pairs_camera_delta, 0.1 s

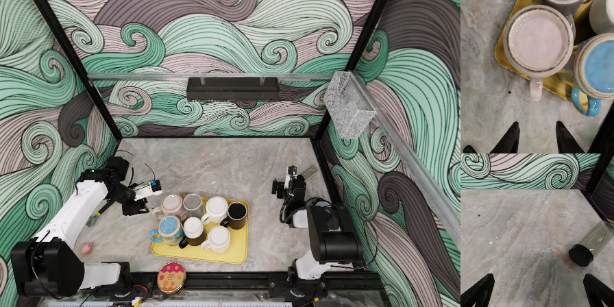R 252 124 955, 9 -42 90, 100 4 -8, 94. L -321 200 808, 31 52 80, 39 69 -60, 40. Camera 898, 0 -65 -76

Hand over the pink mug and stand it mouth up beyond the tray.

R: position x=+0 y=+0 z=+0 | L: position x=+13 y=+5 z=+35 rotation rx=+2.0 ry=+1.6 rz=+1.9
